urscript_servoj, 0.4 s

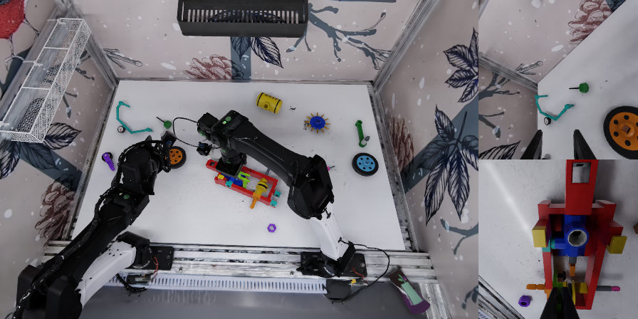R joints 52 126 120 -87 1 -17, 259 17 119, -2 -3 -100, 92 -38 -1, 5. L joints -18 51 26 4 -23 39, 319 270 192, 94 12 -31, -14 -69 -70, 28. Camera -100 -22 908, 45 3 -89, 4 -100 -1
servoj([0.9036, 2.1959, 2.0943, -1.5194, 0.0200, -0.2897]) # right
rq_move(240) # right
servoj([-0.3169, 0.8832, 0.4544, 0.0768, -0.4067, 0.6737]) # left
rq_move(178) # left

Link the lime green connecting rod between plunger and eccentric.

servoj([0.9023, 2.1867, 2.0455, -1.4526, 0.0300, -0.2911]) # right
rq_move(255) # right
